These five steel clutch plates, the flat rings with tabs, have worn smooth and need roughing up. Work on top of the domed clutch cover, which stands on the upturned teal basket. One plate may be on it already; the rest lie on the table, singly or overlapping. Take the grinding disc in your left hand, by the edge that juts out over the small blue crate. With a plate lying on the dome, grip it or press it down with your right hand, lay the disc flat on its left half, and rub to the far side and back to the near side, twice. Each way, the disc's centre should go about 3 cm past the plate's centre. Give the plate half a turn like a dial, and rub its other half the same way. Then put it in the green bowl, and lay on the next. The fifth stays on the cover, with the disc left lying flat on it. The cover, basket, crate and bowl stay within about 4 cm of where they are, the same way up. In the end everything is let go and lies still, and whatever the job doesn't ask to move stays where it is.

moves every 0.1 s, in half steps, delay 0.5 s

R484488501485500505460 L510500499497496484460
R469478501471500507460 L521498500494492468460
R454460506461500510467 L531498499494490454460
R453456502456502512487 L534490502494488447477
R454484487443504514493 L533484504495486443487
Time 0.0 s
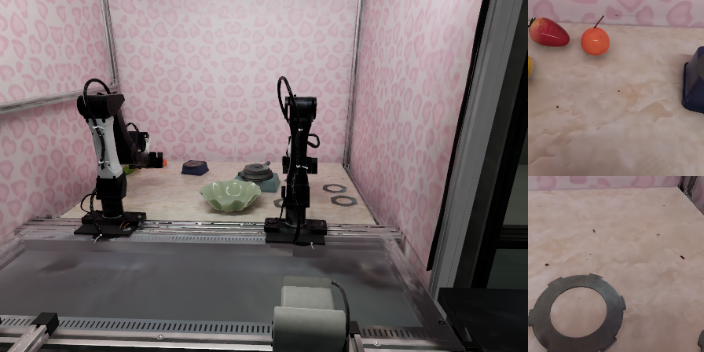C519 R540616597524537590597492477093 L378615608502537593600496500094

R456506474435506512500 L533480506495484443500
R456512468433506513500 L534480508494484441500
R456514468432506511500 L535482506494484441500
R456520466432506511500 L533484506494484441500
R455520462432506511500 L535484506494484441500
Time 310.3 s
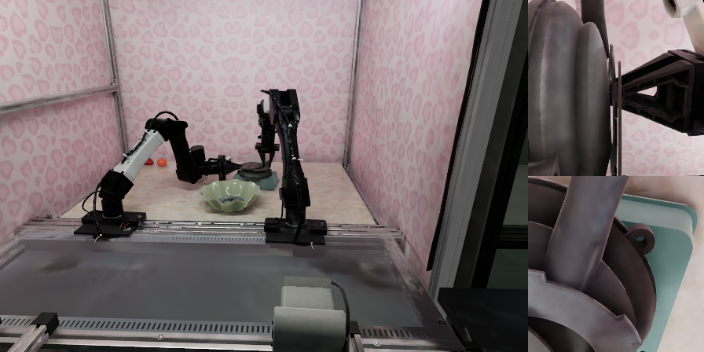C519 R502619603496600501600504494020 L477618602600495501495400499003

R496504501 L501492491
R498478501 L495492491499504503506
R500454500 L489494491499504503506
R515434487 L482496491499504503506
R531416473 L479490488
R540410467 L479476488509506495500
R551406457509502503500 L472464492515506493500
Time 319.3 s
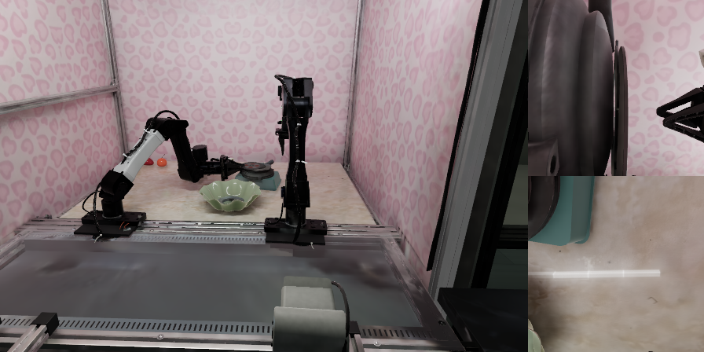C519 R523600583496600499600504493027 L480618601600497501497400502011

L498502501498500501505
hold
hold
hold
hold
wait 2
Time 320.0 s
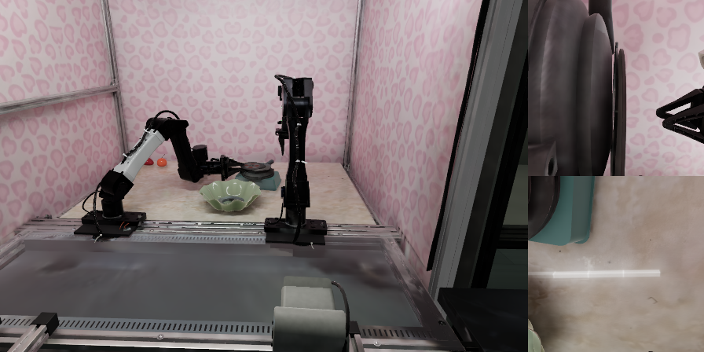C519 R523600583496600499600504493027 L480618602600497502496400503018

hold
L494502500501502502500
L488502502501504502500
L482502502501506502506
L476502503501508502506
L480502502501506502500
L480500504
L484498503
L482496503
L479496507
L480496508
L483496507
L489496504
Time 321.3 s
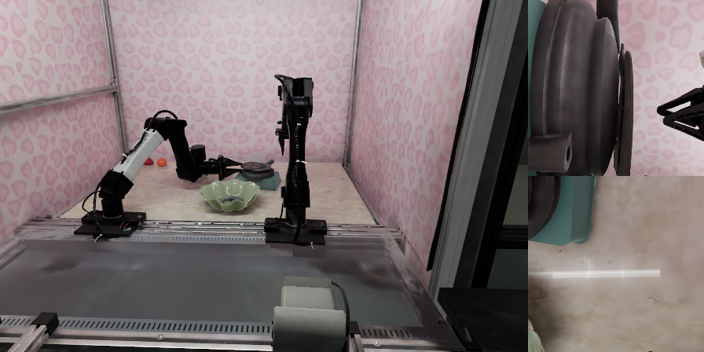C519 R523600583496600499600504493027 L477619603600498500498400504023

L494496500
L496496499
L496496499
L494494502
L496496501
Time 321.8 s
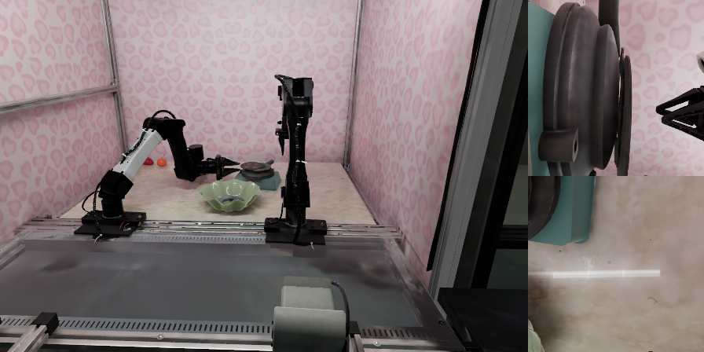C519 R523600583496600499600504493027 L474619604600498500498400504023

L498496501
L500496500
L500496500
L500496500
L500496500
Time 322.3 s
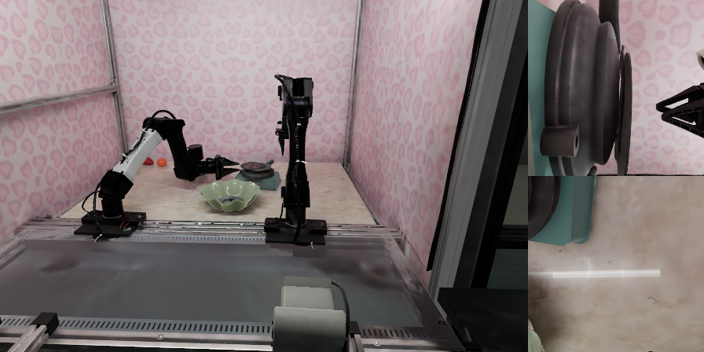C519 R523600583496600499600504493027 L474619604600498499498400504023

L500496500
hold
hold
L500498500502498499477
L500498500502498499477
L500498500502498499491
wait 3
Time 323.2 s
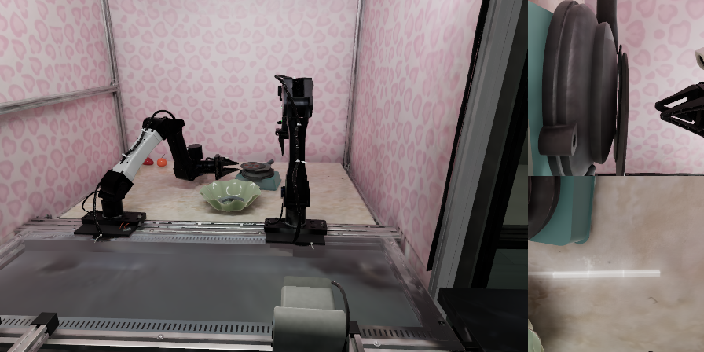C519 R523600583496600499600504493027 L473619604600498498498400503016

L508502498
L516502497498496501500
L522502497498494501500
L525502499498492501500
L530504495498492501500
L530504495496492501500
L527504498496490501500
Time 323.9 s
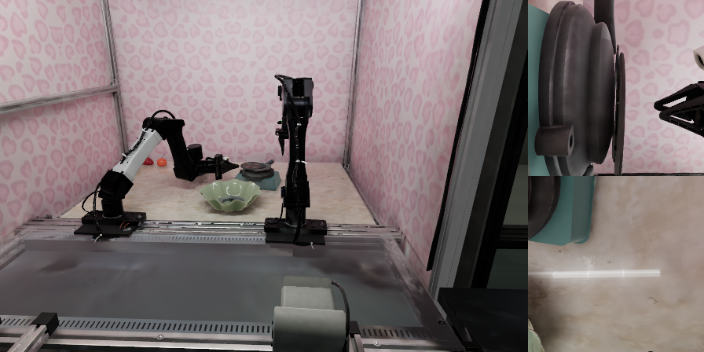C519 R523600583496600499600504493027 L473618604600497499497400502000

L525504499496490501500
L523506499496490501500
L523506499496492501500
L518506498497494503500
L515506500497494503500
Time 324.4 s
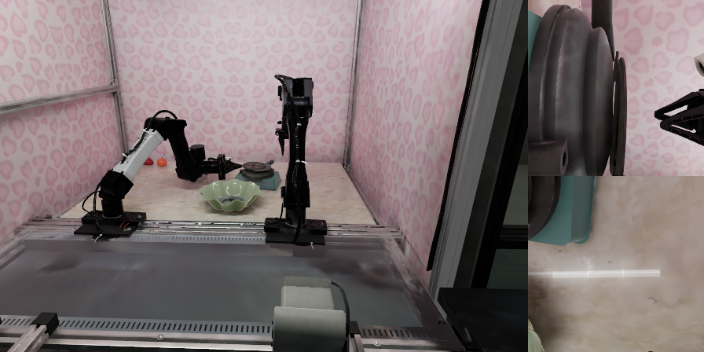C519 R523600583496600499600504493027 L477618604600497503497400502000

L512506498
L510506499
L485504500499506503500
L461504502501516502500
L437494499501516502530
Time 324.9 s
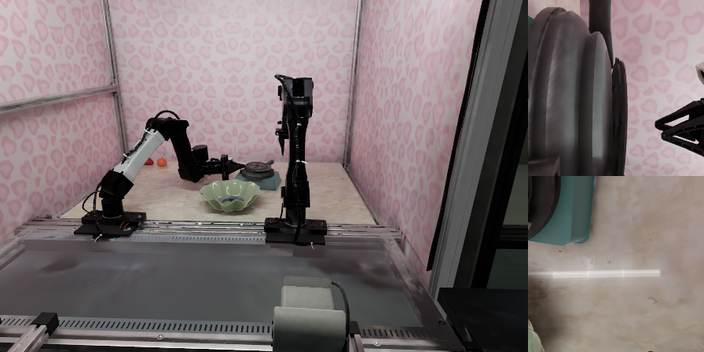C519 R523600583496600499600504493027 L480618604600496507496400503000

L418484499501512502530
L413470491501508502520
L424446484504508499500
L436428484507508496500
L458438486509508495500
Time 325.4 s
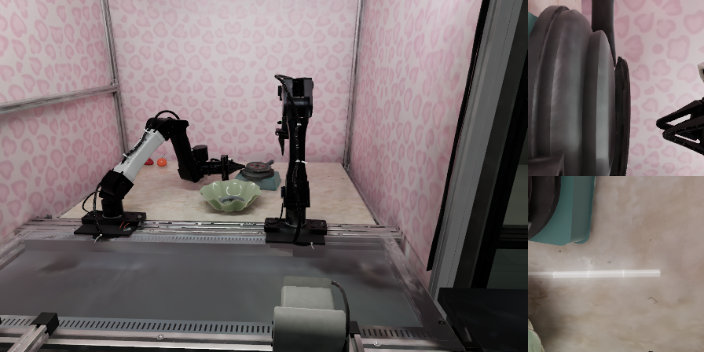C519 R523600583496600499600504493027 L479619604600497506497400503005

L464452486505508496500
L468466485499508498500
L466468485497506499500
L470464491
L474464491
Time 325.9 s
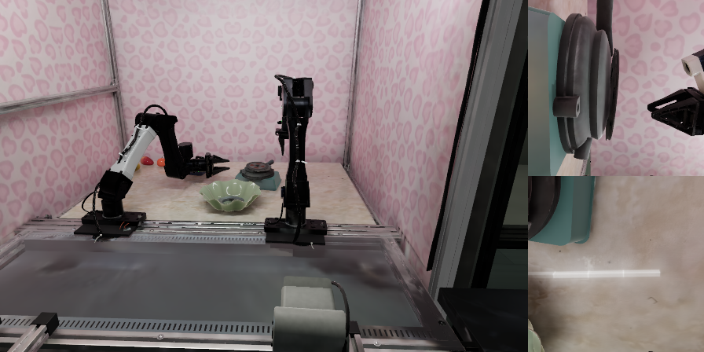C519 R523600583496600499600504493027 L462616605600499505498400504029

L480466490
L482470489
L481472491
L481472493
L483474493
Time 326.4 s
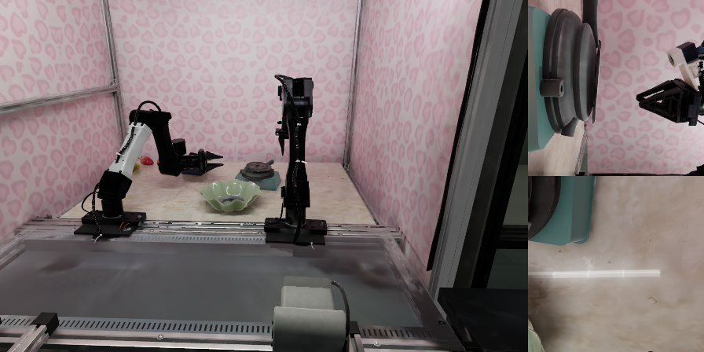C519 R523600583496600499600504493027 L456612605600498504498400504029

L489476493
L493480492
L496482493
L496482493
L496482495
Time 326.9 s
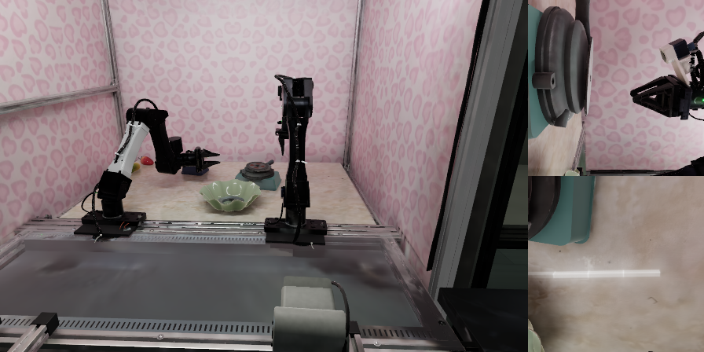C519 R523600583496600499600504493027 L453610604600497504497400504029

L496482495
L497484497
L497492497
L499500498
hold
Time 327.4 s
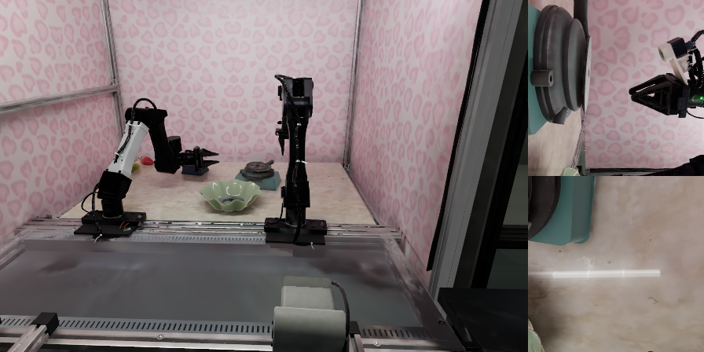C519 R523600583496600499600504493027 L452609604600497503497400504029

hold
hold
hold
hold
hold
